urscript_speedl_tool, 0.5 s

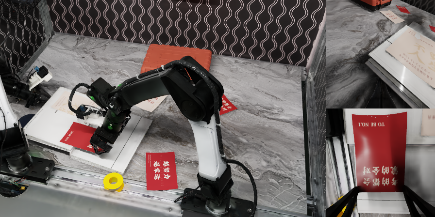R -186 879 760, -35 93 11, 33 2 94, 91. L -412 913 985, 81 57 14, 30 -19 -93, 0. Camera 938, 0 70 72, 100 0 0

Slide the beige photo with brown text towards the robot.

speedl(in_tool([0.000, 0.001, 0.001, -0.01, -0.01, -0.01]), a=5) # right
rq_move(14) # right
speedl(in_tool([0.001, 0.000, -0.001, 0.00, 0.00, 0.00]), a=5) # left
rq_move(255) # left
